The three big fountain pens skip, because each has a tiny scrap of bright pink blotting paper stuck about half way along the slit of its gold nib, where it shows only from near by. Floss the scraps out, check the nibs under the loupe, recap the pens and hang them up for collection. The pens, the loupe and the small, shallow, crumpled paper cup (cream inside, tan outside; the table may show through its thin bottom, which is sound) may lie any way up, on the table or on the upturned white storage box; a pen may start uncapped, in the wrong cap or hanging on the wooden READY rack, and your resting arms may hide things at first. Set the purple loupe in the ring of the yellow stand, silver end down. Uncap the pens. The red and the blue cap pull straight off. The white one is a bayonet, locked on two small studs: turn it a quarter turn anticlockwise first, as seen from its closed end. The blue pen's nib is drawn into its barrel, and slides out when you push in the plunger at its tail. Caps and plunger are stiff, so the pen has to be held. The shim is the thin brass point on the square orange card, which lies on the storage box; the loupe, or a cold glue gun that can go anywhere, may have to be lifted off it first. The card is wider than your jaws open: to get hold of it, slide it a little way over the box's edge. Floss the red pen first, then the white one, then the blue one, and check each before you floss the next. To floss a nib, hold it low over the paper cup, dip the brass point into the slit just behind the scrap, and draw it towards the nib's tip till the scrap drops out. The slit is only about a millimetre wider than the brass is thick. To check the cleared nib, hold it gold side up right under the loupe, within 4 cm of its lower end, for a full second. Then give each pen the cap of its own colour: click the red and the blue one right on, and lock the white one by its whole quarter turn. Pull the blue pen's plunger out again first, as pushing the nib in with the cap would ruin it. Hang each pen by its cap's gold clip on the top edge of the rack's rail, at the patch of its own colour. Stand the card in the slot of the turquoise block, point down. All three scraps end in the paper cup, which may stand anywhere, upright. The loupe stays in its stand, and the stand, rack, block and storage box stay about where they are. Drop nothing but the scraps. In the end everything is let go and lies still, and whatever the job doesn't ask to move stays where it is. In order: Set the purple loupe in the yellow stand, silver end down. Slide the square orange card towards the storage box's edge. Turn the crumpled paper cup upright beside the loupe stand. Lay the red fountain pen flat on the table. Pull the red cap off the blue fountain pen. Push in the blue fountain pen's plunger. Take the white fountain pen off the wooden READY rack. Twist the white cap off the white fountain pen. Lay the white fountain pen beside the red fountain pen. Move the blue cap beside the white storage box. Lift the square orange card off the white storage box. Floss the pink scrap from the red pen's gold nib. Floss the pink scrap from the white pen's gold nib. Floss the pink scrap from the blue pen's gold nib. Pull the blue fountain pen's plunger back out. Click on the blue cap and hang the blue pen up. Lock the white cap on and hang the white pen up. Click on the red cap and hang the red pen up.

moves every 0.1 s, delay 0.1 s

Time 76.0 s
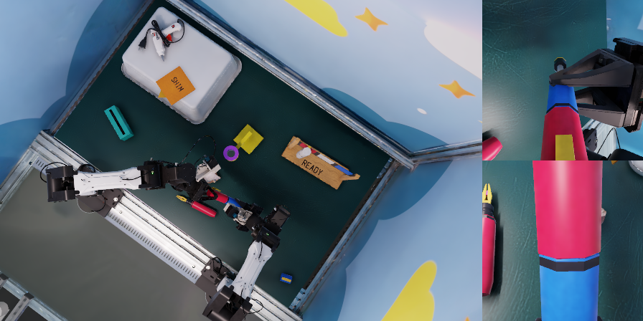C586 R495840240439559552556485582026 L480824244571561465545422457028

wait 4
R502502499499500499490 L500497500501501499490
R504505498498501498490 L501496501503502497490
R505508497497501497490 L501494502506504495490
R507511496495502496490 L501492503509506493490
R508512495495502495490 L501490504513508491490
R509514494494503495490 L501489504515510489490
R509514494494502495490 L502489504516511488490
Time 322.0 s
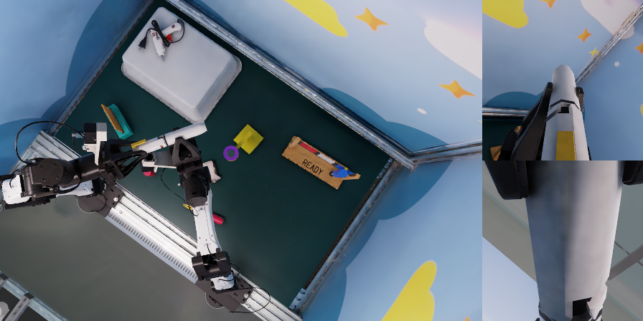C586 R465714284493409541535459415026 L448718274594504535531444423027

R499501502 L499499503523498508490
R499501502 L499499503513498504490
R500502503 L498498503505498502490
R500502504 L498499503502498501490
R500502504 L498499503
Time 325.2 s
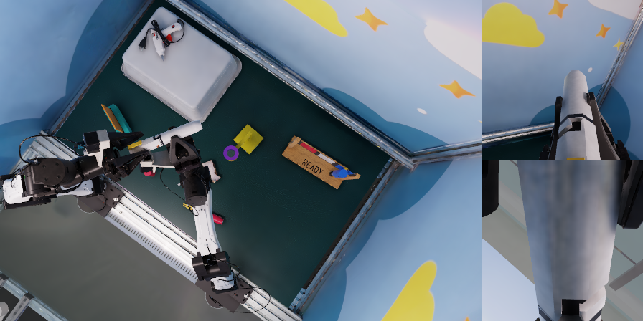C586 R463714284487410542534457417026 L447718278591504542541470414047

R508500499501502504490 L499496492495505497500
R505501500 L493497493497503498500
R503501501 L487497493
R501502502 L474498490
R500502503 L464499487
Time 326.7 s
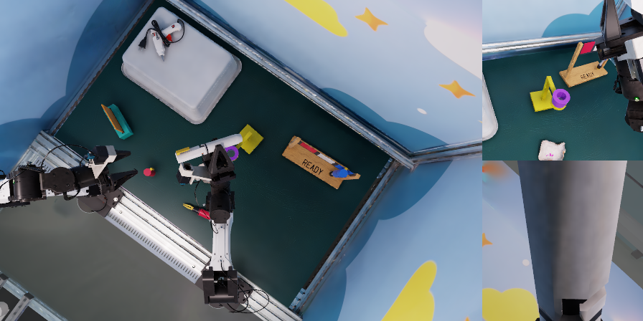C586 R489740281500426567542439433026 L430756268583546532546475415056

R551556481483490520490 L479594499491499534500
R554561481482490523490 L478600499490498536500
R552561482483492525490 L477597499489497536500
R548559484485492526490 L478589498489497533500
R544556485487493527490 L479582499488497531500
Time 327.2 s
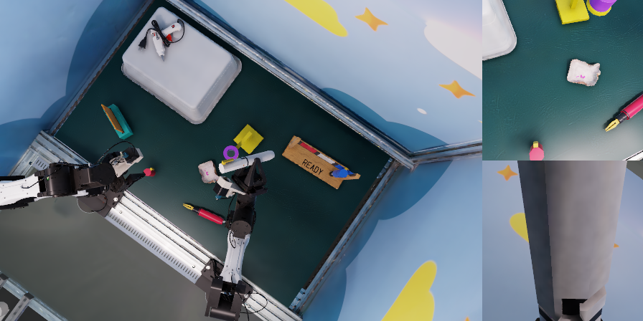C586 R513765274516447583559438449026 L424792267555580524555486418056

R543555485488494528490 L479582499488496531500
R543555484489496530490 L479581498488496531500
R543554484491497531490 L479580497487496531500
R543555485492498532490 L481575497488495528500
R543558486493500533490 L484570498488495526500
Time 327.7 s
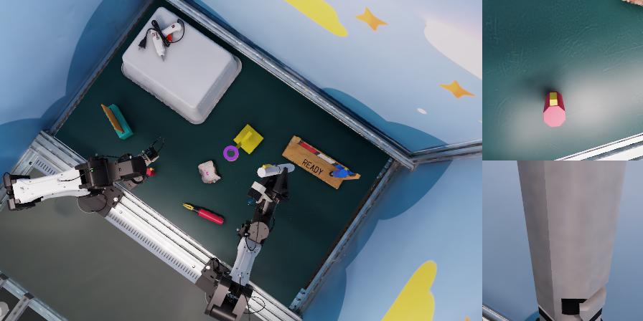C586 R535788269533470589577454456026 L417825266519598510563496422056

R544564488494501534490 L487551498491496519500
R544570489493502536490 L490534500494497514500
R543569490495503535490 L492515500497498508500
R541564491497504534490 L491507500499499506500
R533552502500503527490 L489504500499499506500
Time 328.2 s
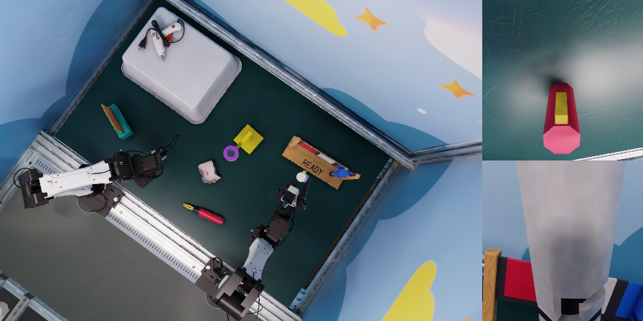C586 R556812263550496586585483450026 L416841266501600501566500425056

R526539512502501519490 L487504500499499507500
R516521517504499510490 L486504500499499507500
R510511515505498505490 L485504500500499507500
R503500510505497502490 L486503500500499507500
R500493506505497500490 L489502500500500506500
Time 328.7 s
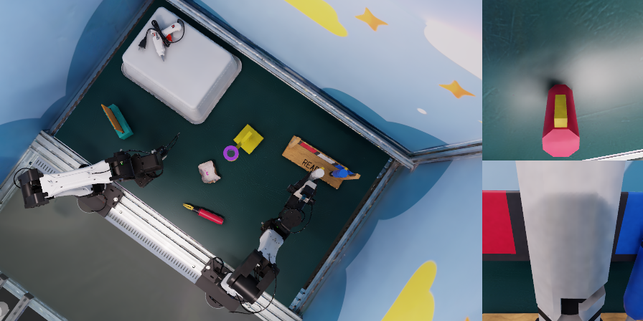C586 R566829266554511584584499446026 L416842265501600501566500425056

R498489503506497499490 L493501500500500504500
R497489503505497499490 L496500501
R498489503505498498490 L498499501
R498489503505498498490
R498490503505498498490
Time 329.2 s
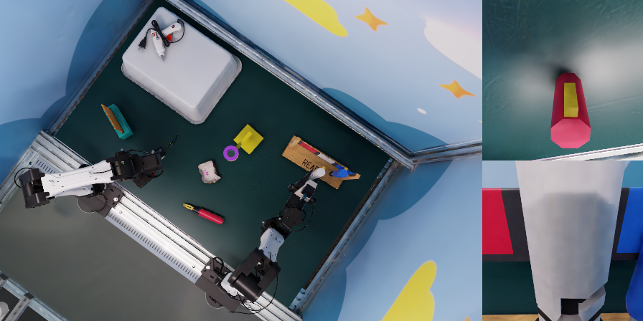C586 R566829266554510584584501446026 L413842265496600500567503425056

R498493502504498499490
R498496502
hold
R499502500
R500503500
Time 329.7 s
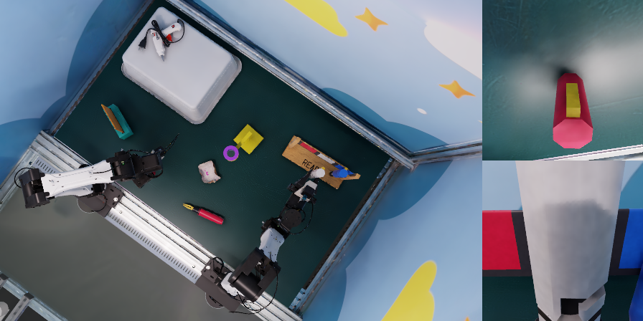C586 R566826267552506585585502448026 L413842265496600501567503425056

R500503500
hold
hold
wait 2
R504500505498500501490
R508500510
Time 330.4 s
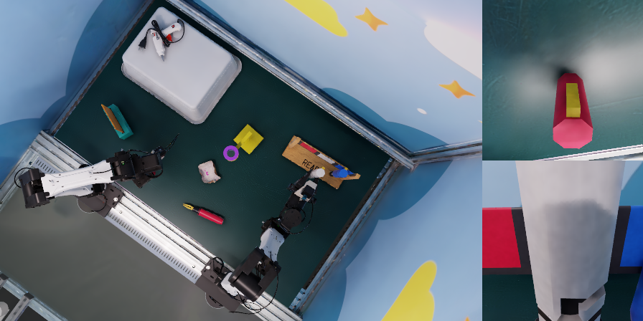C586 R566827267552506585585502448026 L413842265496600501567503425056

R514500517496500502490
R516505521494499503490
R513511518494499504490
R509515513494499504490
R504519507494500504490
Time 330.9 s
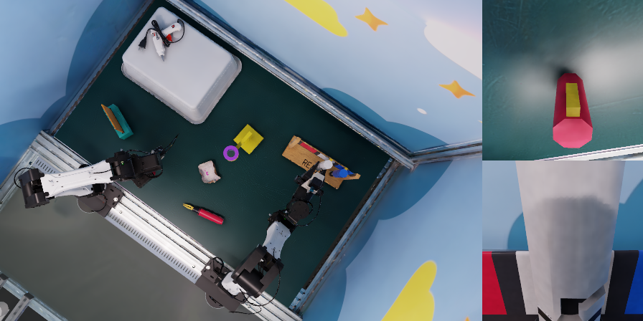C586 R572823274552506585585502448026 L413842265496600501567503425056

R502517505495500503490
R501511503497500502490
R501507501
R500504501
R500503501
